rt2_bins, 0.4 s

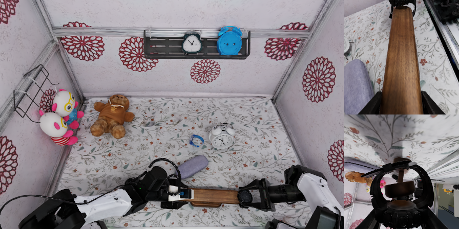R 138 -225 104, 11 80 -59, -99 6 -12, 54. L 157 2 78, 13 -82 -56, -95 5 -30, 51. Camera -113 64 882, 64 -2 -76, -1 -100 1

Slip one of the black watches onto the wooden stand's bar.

0 135 154 129 127 129 122 117 128 128 128 128 128 128 122
